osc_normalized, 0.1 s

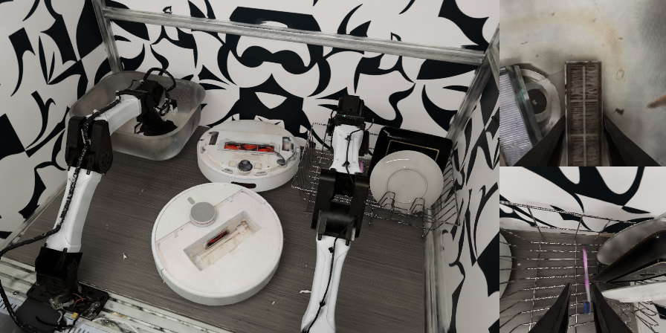R 606 -302 161, 63 -20 -75, -2 -97 24, 26. L 587 328 52, 40 -5 -92, -11 -99 1, 47. Camera -285 -271 892, 68 23 -69, 31 -95 0

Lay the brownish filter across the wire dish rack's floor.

[-0.026, 0.043, 0.036, 0.072, -0.008, -0.002, 0.39, -0.031, -0.006, 0.051, -0.025, 0.000, 0.003, 0.20]
